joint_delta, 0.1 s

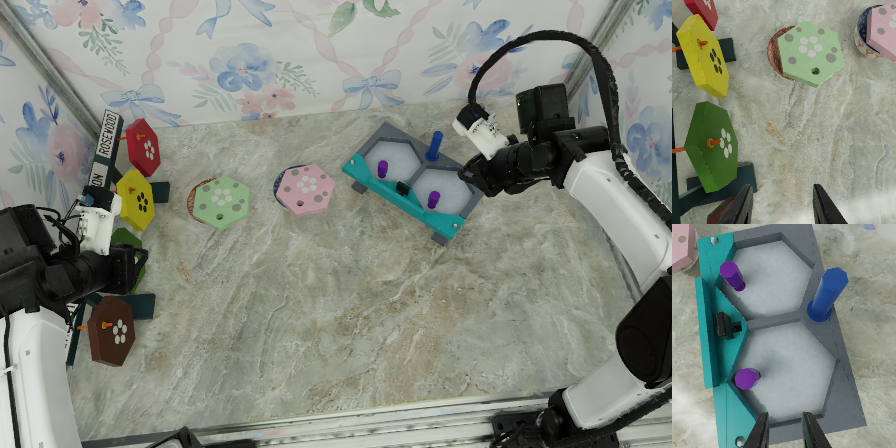R joints 4 100 87 -46 -20 -26, 436 -219 185, 45 36 -81, 58 -81 -4, 22. L joints 24 73 69 -55 23 28, 312 365 227, 59 -17 -79, -22 -97 5, 38. Camera 3 52 853, 47 -2 -88, -9 -100 -2

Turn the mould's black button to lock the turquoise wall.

R499479503489504489501
